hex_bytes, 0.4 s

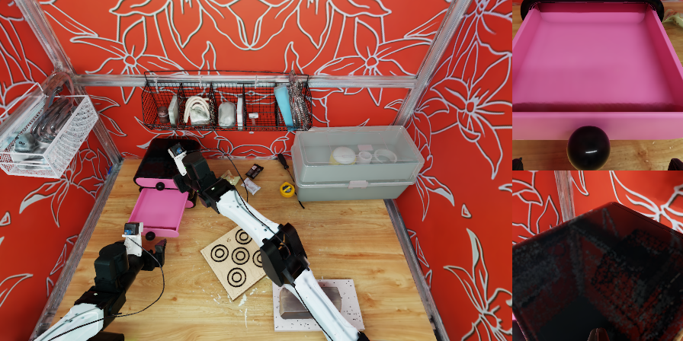R -263 679 597, -64 36 68, 72 0 69, 0. L -340 773 380, 6 46 88, 100 0 -7, 92. Camera 877, 0 75 66, 100 1 0

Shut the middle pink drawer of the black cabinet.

6C580486A7FF74A800FFF8507FE8B68027ED80200F
